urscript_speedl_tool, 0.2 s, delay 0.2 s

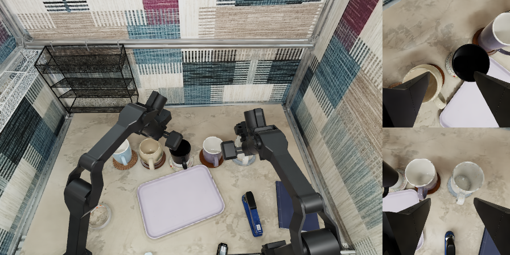R 177 708 468, -9 87 48, 98 0 18, 70. L -116 722 526, 24 92 30, 85 -6 -52, 70. Camera 883, -1 78 63, 100 2 0

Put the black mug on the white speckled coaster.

speedl(in_tool([0.000, 0.000, 0.000, 0.00, 0.00, 0.00]), a=5) # right
rq_move(46) # right
speedl(in_tool([-0.194, -0.141, -0.096, 0.27, 0.19, -0.36]), a=5) # left
rq_move(49) # left
